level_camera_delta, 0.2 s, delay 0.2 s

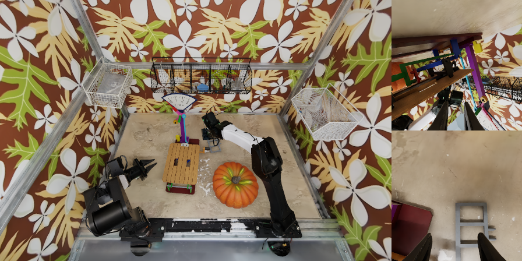R 81 793 605, -11 84 52, 98 2 18, 56. L -219 769 405, 71 29 65, -58 -28 76, 19. Camera 881, 0 78 63, 100 0 0

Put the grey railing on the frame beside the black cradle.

R504535506497499498499 L500500500500500500501
